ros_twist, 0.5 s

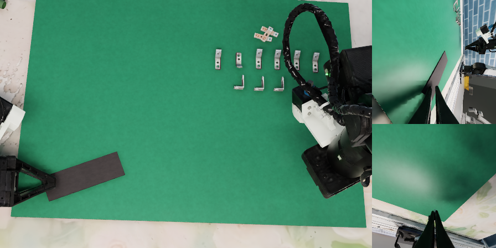R 197 -273 52, 0 0 -100, 43 -90 0, 1. L 199 132 19, 9 -85 -52, -19 -53 83, 6. Camera 1 -3 854, 32 -8 -94, -4 -100 7

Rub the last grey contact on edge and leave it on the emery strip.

right_twist: {linear: {x: 0.028, y: 0.259, z: -0.003}, angular: {x: 0.05, y: 0.04, z: -0.19}}
right_gripper: {position: 0.000}
left_twist: {linear: {x: -0.005, y: 0.005, z: -0.009}, angular: {x: 0.03, y: 0.02, z: 0.00}}
left_gripper: {position: 0.007}
